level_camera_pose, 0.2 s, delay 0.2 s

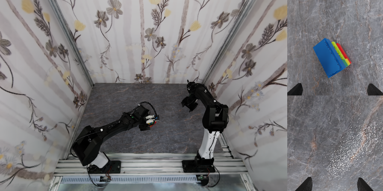R 363 803 525, 0 100 -1, 65 -1 -76, 59. L 41 781 402, 46 80 38, 13 37 -92, 88. Camera 899, 1 77 64, 100 -1 0
R591701381500600499565499424059 L510695350546580538513537408088

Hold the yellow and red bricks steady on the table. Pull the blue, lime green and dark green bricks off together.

R581691378500600499565499424060 L512690352559563551537534414088
